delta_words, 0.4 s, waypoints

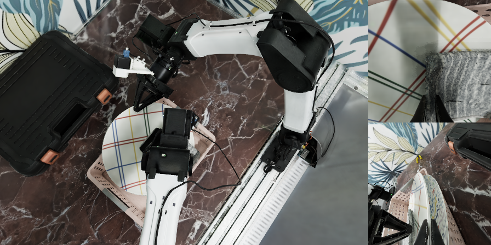R -122 627 220, -58 34 -74, -45 63 64, 4. L -71 672 123, -28 91 30, 73 40 -56, 13. Camera 755, 0 96 27, 100 1 0

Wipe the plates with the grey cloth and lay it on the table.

R right 1 up 1 near 3 tipnear 1 close 4 L left 5 down 1 near 4 tipaway 16 ccw 37 tipright 9 close 13
